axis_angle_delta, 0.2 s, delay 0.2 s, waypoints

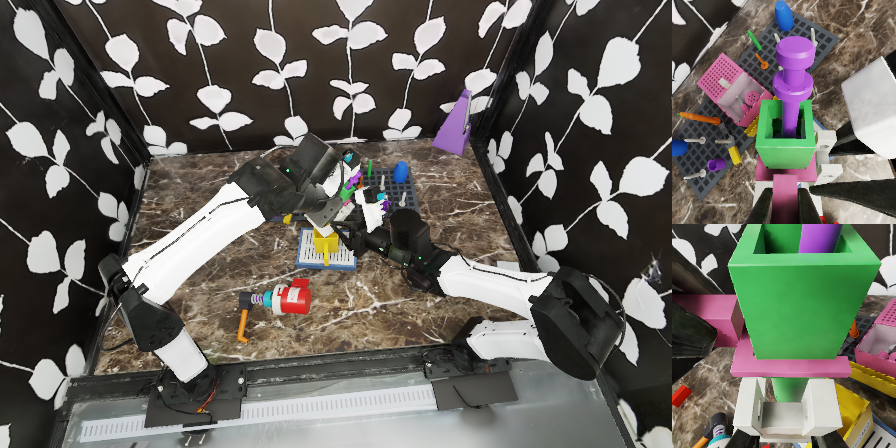R 282 -37 210, 64 74 -21, 64 -66 -40, 31. L 289 -15 285, 50 -35 -79, -76 -61 -21, 13. Camera -160 3 880, 55 -4 -84, -9 -100 -1

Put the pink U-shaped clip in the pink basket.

right position: 0.1 -0.1 0.0; rotation: -0.52 0.85 0.07 0.3; gripper: 0.0
left position: -0.1 -0.3 1.2; rotation: 0.82 -0.57 0.09 0.5; gripper: 0.0
